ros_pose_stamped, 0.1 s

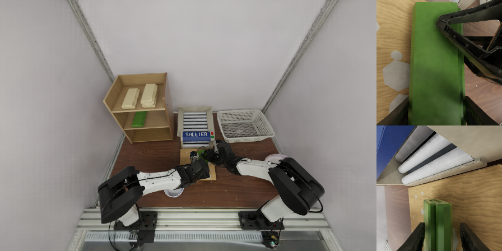R 329 -60 49, 49 56 -67, -11 -72 -69, 44. L 233 -34 51, 45 -43 -78, -3 -88 47, 70. Camera -42 39 795, 64 1 -77, 0 -100 -1
right_pose: {position: {x: 0.3286, y: -0.0601, z: 0.0490}, orientation: {x: -0.901, y: 0.146, z: -0.215, w: 0.347}}
right_gripper: {position: 0.0435}
left_pose: {position: {x: 0.2332, y: -0.0335, z: 0.0510}, orientation: {x: 0.943, y: 0.042, z: 0.230, w: 0.238}}
left_gripper: {position: 0.0702}

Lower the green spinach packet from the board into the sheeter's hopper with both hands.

right_pose: {position: {x: 0.3323, y: -0.0599, z: 0.0524}, orientation: {x: -0.899, y: 0.149, z: -0.218, w: 0.350}}
right_gripper: {position: 0.0401}
left_pose: {position: {x: 0.2334, y: -0.0335, z: 0.0507}, orientation: {x: 0.942, y: 0.039, z: 0.231, w: 0.239}}
left_gripper: {position: 0.0634}
